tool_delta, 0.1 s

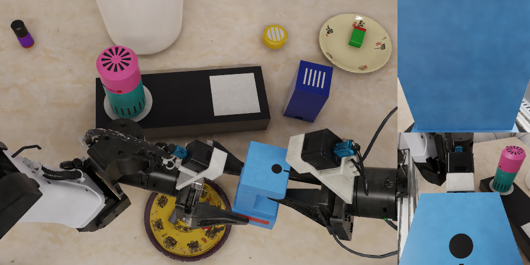R 109 502 160, -86 46 23, 27 3 96, 27. L 74 581 168, 97 1 -25, -25 -2 -97, 64. Camera 745, 2 91 42, 100 -2 0

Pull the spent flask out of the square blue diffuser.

R493500502500500500473 L500499500500500500459
